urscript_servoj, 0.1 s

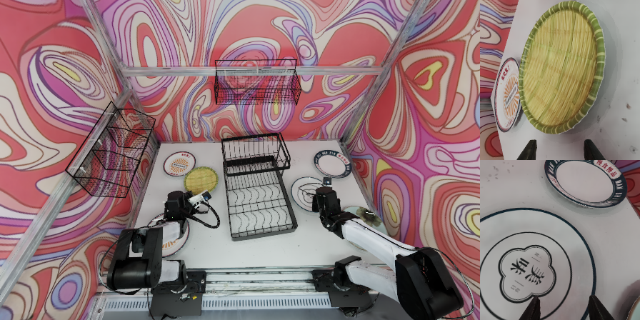R joints 17 66 24 -2 31 12, 304 -302 95, 74 -32 -59, -24 -95 20, 36. L joints 1 79 16 30 5 66, 340 294 60, 84 -7 -54, -51 -43 -75, 35. Camera -117 67 877, 63 0 -77, -1 -100 -1
servoj([0.2988, 1.1455, 0.4249, -0.0422, 0.5359, 0.2058]) # right
rq_move(151) # right
servoj([0.0119, 1.3807, 0.2879, 0.5308, 0.0879, 1.1548]) # left
rq_move(152) # left

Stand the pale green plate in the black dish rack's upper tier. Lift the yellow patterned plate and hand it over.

servoj([0.4163, 1.1081, 0.4004, -0.3724, 0.7656, 0.3105]) # right
rq_move(154) # right
servoj([-0.0037, 1.4302, 0.2683, 0.6103, 0.1117, 1.5844]) # left
rq_move(153) # left
